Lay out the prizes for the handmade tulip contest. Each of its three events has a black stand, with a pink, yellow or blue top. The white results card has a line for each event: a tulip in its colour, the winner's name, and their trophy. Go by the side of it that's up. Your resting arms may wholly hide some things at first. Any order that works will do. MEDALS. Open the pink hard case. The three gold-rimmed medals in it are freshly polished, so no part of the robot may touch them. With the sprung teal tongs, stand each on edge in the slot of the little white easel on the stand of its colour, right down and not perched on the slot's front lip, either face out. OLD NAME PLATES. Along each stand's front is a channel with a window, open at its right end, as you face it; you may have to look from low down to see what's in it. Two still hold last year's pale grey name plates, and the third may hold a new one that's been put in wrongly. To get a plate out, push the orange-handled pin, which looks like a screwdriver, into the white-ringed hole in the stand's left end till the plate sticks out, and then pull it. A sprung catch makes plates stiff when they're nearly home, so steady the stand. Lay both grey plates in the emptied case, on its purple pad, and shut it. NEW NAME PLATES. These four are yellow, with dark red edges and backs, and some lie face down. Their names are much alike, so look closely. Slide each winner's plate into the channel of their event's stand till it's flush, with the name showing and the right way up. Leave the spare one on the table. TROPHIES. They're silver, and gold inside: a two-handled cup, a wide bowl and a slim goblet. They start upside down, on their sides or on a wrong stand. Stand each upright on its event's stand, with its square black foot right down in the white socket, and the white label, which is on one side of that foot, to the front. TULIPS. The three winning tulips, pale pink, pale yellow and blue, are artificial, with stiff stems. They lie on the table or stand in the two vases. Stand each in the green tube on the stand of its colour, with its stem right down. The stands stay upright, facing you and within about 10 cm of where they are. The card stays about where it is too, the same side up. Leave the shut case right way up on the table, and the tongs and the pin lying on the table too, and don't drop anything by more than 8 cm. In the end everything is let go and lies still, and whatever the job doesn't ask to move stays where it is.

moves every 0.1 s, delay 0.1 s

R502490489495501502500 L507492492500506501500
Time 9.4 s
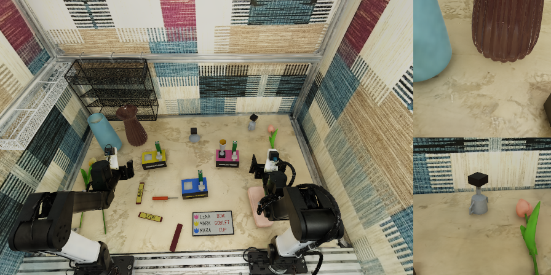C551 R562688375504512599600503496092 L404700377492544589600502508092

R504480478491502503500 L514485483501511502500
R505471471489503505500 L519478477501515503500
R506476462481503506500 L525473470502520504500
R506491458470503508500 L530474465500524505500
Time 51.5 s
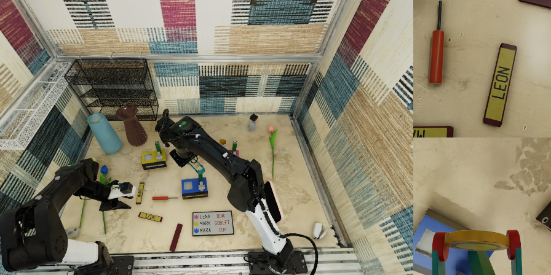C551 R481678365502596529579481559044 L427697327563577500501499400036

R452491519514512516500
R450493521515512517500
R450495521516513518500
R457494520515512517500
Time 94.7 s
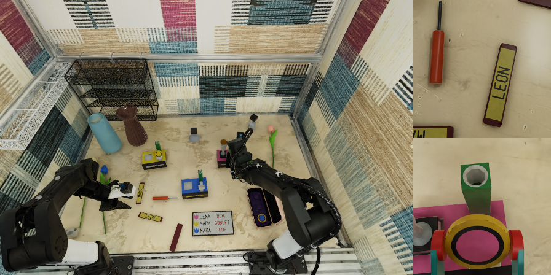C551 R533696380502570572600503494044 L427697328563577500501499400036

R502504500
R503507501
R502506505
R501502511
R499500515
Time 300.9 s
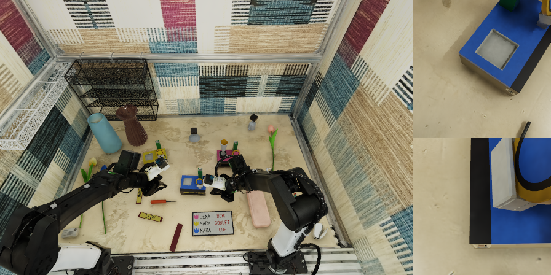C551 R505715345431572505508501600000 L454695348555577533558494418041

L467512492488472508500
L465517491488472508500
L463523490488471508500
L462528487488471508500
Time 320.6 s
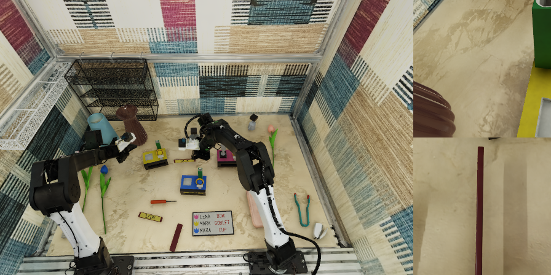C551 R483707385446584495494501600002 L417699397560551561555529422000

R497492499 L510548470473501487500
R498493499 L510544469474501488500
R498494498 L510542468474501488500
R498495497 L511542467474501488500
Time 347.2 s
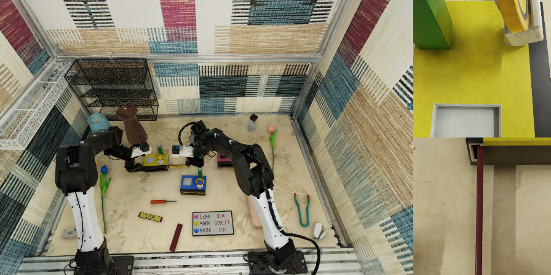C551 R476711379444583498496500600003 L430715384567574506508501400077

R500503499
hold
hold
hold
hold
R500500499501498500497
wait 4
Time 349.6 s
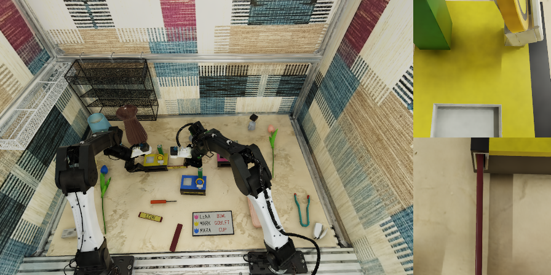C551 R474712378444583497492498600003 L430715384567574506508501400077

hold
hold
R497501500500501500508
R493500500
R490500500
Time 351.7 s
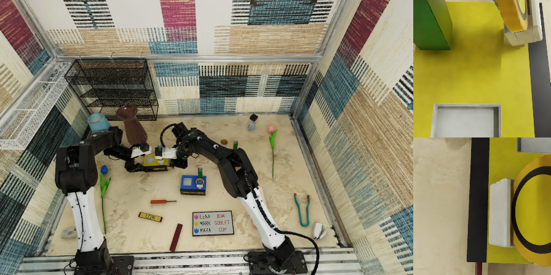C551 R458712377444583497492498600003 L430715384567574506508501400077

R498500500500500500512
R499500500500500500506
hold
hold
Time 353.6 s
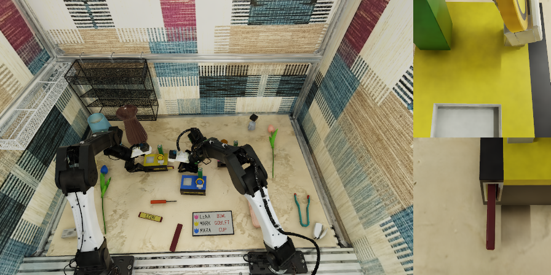C551 R467719376429570492493504600015 L430715384567574506508501400077

R501484507504501506495
R501484506504501504495
R501484504503500504495
R502485504503500504495
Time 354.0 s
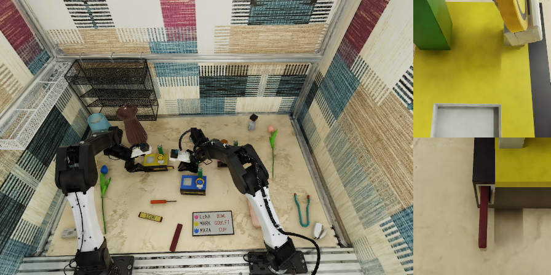C551 R467719377428569493493503600009 L430715384567574506508501400077

R502485503502500503495
R500485503502500503495
R499488502502500503500
R498494500
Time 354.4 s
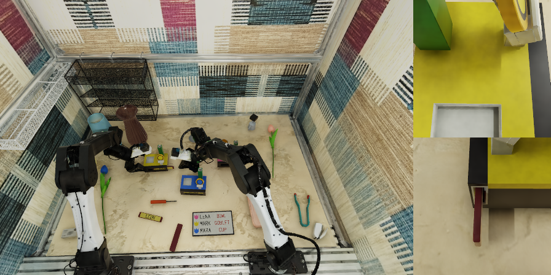C551 R467716378426567495494501600000 L430715384567574506508501400077

hold
R500503499499500499508
R500504499
R500504499
R500504499
R501503499
R501503499
R501504499
R500503499
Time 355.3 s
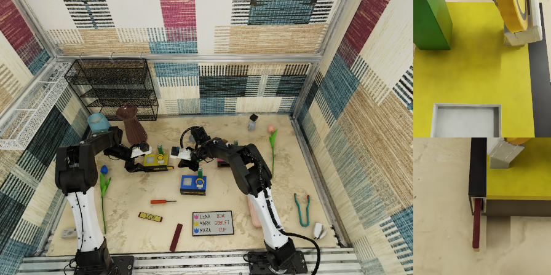C551 R467714378425566495493500600000 L430715384567574506508501400077

R500503500
R500503500
R501502501
R500502501
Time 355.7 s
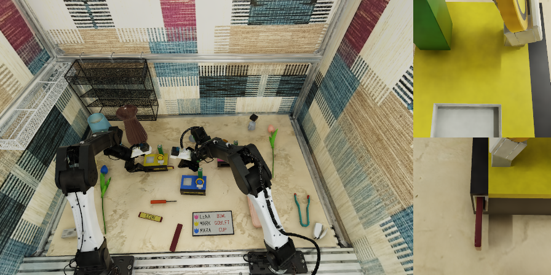C551 R467714378425567495493500600000 L430715384567574506508501400077

R500502501
R500502501
R500502501
R500502501
R500502501
R500502501
R494502500500500500490 L500500500500500500490
R489503498
R486504499
R482504496
R480503496
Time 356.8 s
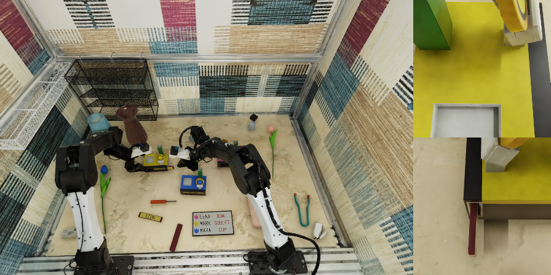C551 R465714378426567495494501600000 L430715384567574506508501400077

R481502497
R482501498501499501500
R482501499
R483501498 L502500501
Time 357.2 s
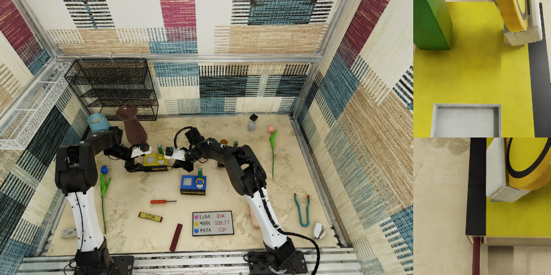C551 R460715378426567495494501600000 L430715384567574506508501400077

R485502498 L505500501
R486502497 L505500501
R486501498 L505500502
R484501496 L505500501
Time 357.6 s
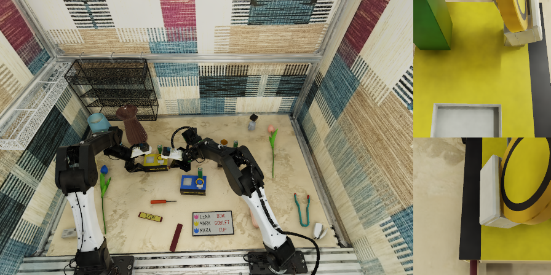C551 R457715378426567495494501600000 L430715384567574506508501400077

R482500494 L505500501
R485500493 L505500501
R487499494 L505500501
R489499494 L505500501
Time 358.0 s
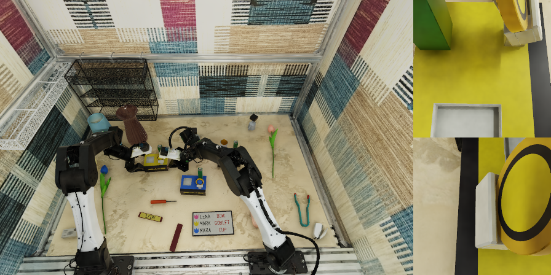C551 R455715378426567495495501600000 L430715384567574506508500400077

R491499496 L504500501
R491499496 L504500501
R491499496 L504500501
R499499497 L501500500
R505499498 L498500499
R509500499 L496500499
R510500499 L496500499
R513499499 L496500500
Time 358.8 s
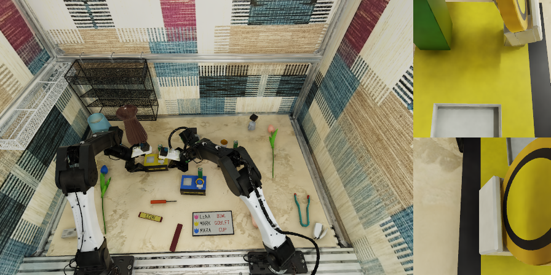C551 R455716378426567495494501600000 L430715384567574506509500400077

R515497500 L495500500
R517495500 L495500500
R517493501 L494500500
R519490503 L493500500
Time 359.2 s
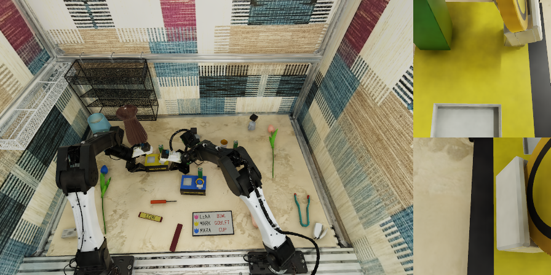C551 R456718376427568493493502600000 L431715384567574506508501400077

R518487505502500502500 L494500500
R516486504 L496500499
R514486504 L496500499
R513486503 L496500499
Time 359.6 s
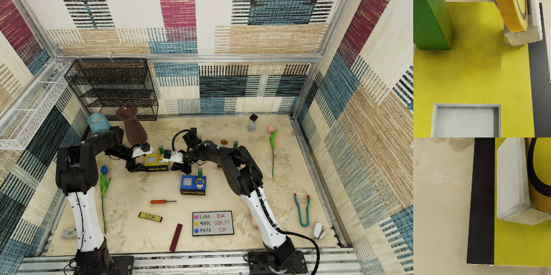C551 R458719377426567493492502600000 L431715384567574506507501400077

R513486503 L497500500
R513486503
R510486504
R505489503
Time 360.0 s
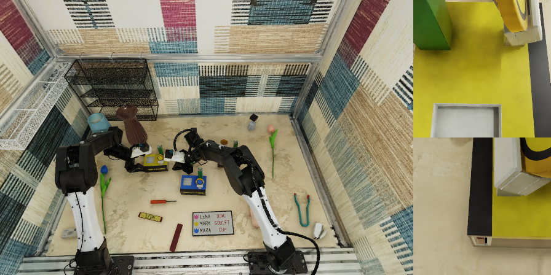C551 R460717377426567494493501600000 L430715383567574506508501400077

R502495499
R500501496
R500503496
R500502497
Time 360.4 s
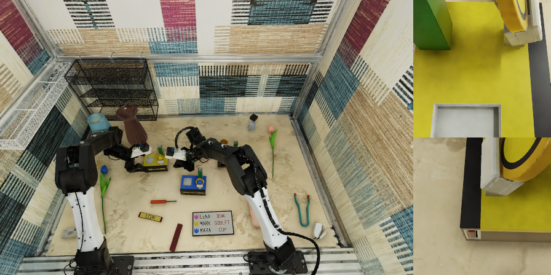C551 R462715378426567495493499600000 L430715383567574506508501400077

R499501499
hold
hold
R508489502500502500532 L500501500499500501517
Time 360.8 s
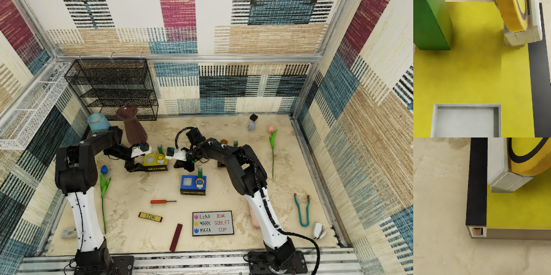C551 R462715378426567495493500600000 L430715384567574506508501400077

R516476504500504500532 L500501500499500501517
R515476504500503500521 L500502499499500501512
R520468510501506501500 L500505496
R523468512501508501500 L500505496
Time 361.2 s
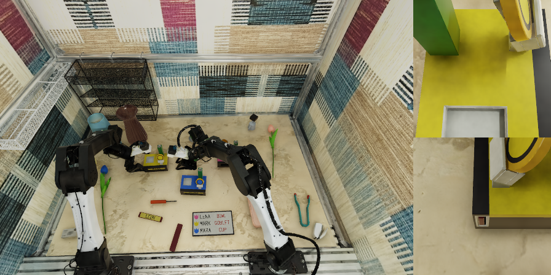C551 R466709379425567497496500600031 L430714385567574507508502400092

R529469511500510500500 L500505496
R522476509499509499500 L500505496
R523476509499510499500 L500505496
R526477509499511498500 L499505496
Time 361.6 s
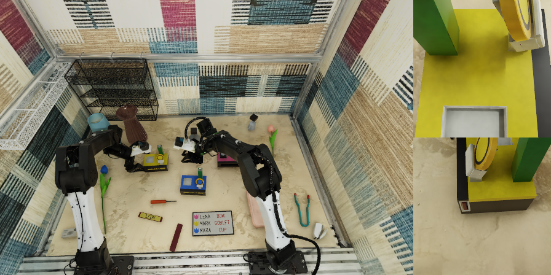C551 R473700381424565503503499600031 L430714385567574507508502400092

R532475509499513498500 L499505497
R527480510500511498500 L499503499
R529479510500512498500 L499495499
R531480509500513497500 L499488499
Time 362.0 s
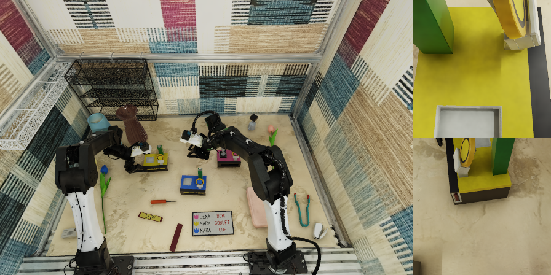C551 R481690383424564510512499599031 L430714384568574506508501400092

R536479507499514497500 L499481499
R529483508500512497500 L499480501
R538477508500515498500 L499468505503499501500
R547475505499519498500 L499457506504499501500
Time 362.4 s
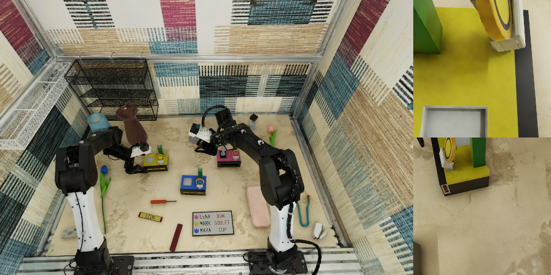C551 R490684384426565517522499598031 L430714382568574503508496400092

R552475502499521498500 L504448507506495500500
R552474504500521498500 L509442506507491500500
R545478503501519498500 L513441505508488499500
R531491503499514498500 L512456504507490499500
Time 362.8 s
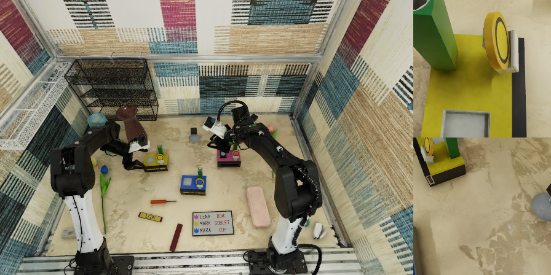C551 R505674383429564531538498592031 L431703382567574507513497401092

R533496500498515498500 L515463506506489498500
R537497498498517498500 L518466508506486498500
R545493496499519498500 L523462508507484497500
R534490500501516498500 L518463510509487498500
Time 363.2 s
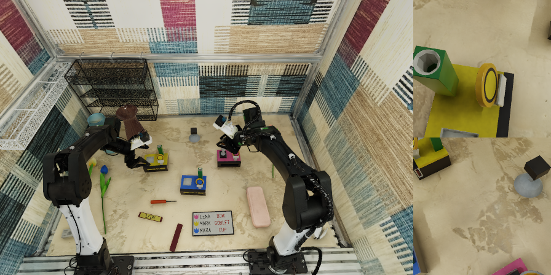C551 R515671381434565538550500587031 L436695380567573514524496403092

R534492499502516499500 L520461514511485498491
R537499495500518499500 L523463514510483498491
R542501493500519499500 L527464512510481498482
R545499495502521499500 L534461514511480498484
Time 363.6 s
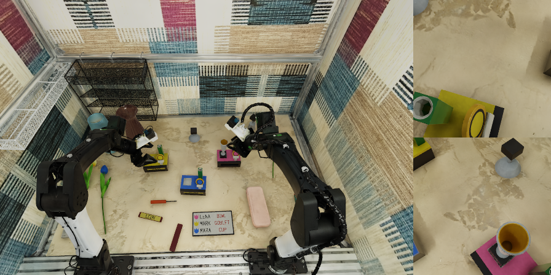C551 R525669377440565547562500579031 L444689379566572523536497407081

R543499494504521500500 L537460516512479497490
R541502493503521500500 L535462518512478497500
R541506493504521500500 L535464519512477496500
R540507494504521500500 L534465519513476496500
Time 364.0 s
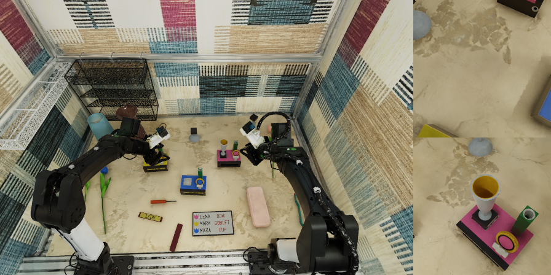C551 R538669370449564558575501566031 L458684378561571534550499413068

R540510493504521500500 L536464519513475496500
R538512493505521500500 L537464519514474495500
R537514492506522500500 L537463520514474494500
R537516491506522500500 L536463520515473493500
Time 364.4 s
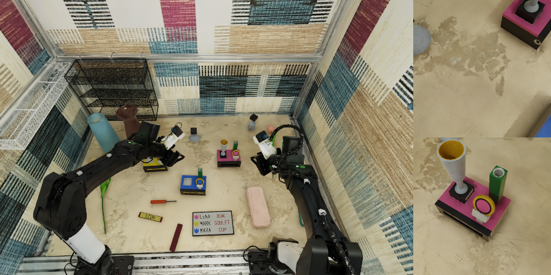C551 R549674363459563566586502551031 L472682377554571545564501423068

R537518492506522500500 L535465521514473493500
R536519493507521500500 L536467522514474492500
R535522493507521500500 L537468524514474492500
R527512499506516499500 L524469524513479492500
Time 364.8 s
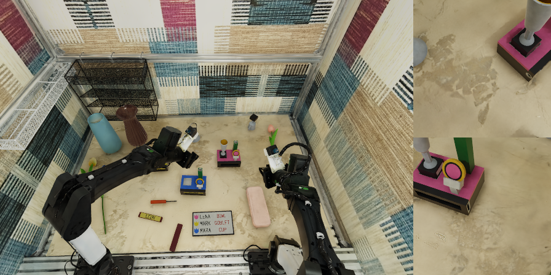C551 R557683356471561574594503534031 L486681376544569557576504436068

R519501506506511498500 L526468523513478492500
R513491512506507498500 L530468521514477491500
R511492511505506498500 L534469520514476491500
R510494509504505498500 L539474514513475491500
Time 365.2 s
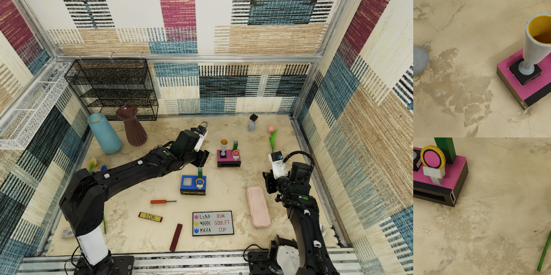C551 R561686354476559577596503527031 L496680377535566567586506449068

R510495509503505497500 L536476514512474491500
R508497507502504498500 L527476516511475492500
R506499505501503499500 L519479514510475492500
R503499503 L513481513509476493500
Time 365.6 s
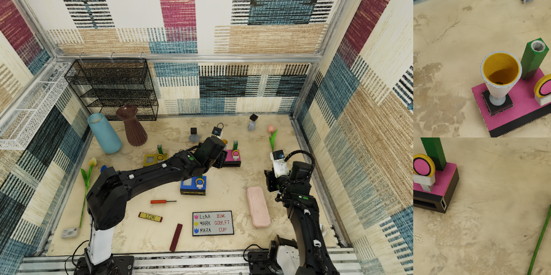C551 R563685356480557579597501523031 L511680378524561576594504467068

R502499502 L511482511509478494500
L509483509509481495500
L504483508508485496500
L501484508508486496500
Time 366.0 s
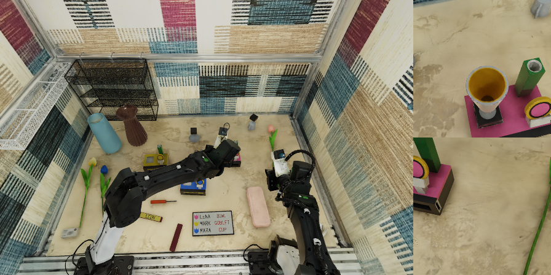C551 R563685356481557580597500522031 L516681378513558580598503481068

L501483508508486495500
L504484508508486495500
L506485506508486495500
L506486506508486496500
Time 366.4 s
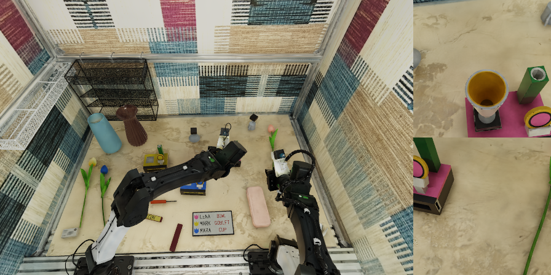C551 R563685356481557580597500522031 L517681379507556582599502490068

L504486505507487497500
L500485505507490497500
L496485505506492498500
L495484506506494498500
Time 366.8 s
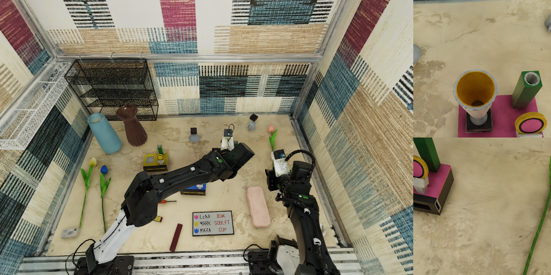C551 R563685356481557580597500522031 L520682379502555583600501497068

L497483506507495498500
L499482507507495497500
L499482507507496497500
L500484506506497497500
